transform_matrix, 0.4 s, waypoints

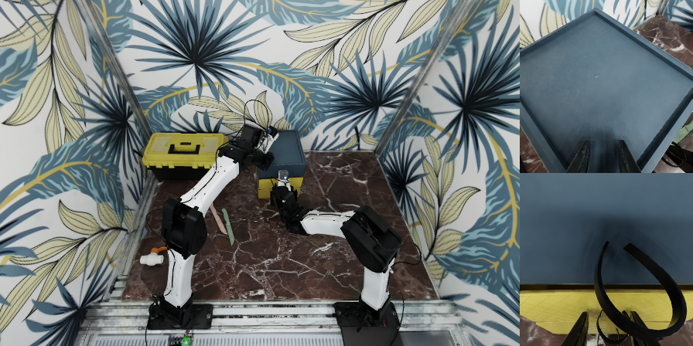R 442 -42 122, 93 4 -36, 5 -100 1, 36. L 498 9 236, 57 -50 -65, -66 -75 1, 26. Camera -105 59 902, 62 -2 -78, -1 -100 1
right matrix: 0.361 0.052 0.931 0.442 0.029 -0.999 0.045 -0.042 0.932 0.011 -0.362 0.122; gripper: 0.036
left matrix: 0.497 -0.658 0.566 0.498 -0.426 -0.753 -0.501 0.009 0.756 0.008 -0.654 0.236; gripper: 0.026

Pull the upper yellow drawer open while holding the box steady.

right matrix: 0.368 0.051 0.929 0.443 0.029 -0.999 0.044 -0.043 0.930 0.010 -0.368 0.121; gripper: 0.030
left matrix: 0.512 -0.653 0.558 0.495 -0.432 -0.757 -0.490 0.012 0.742 0.010 -0.670 0.227; gripper: 0.027
